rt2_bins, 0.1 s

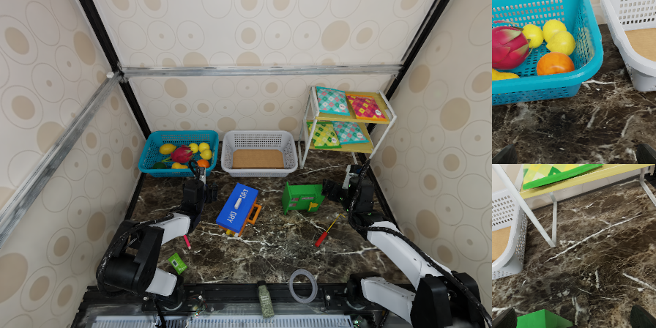R 357 -288 173, 88 -2 -47, -14 -97 -22, 88. L 398 239 116, 89 -1 -45, -6 -99 -9, 88. Camera -122 65 875, 64 0 -77, 0 -100 0

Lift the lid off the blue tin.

0 128 128 127 139 138 125 19 127 116 133 128 139 122 61
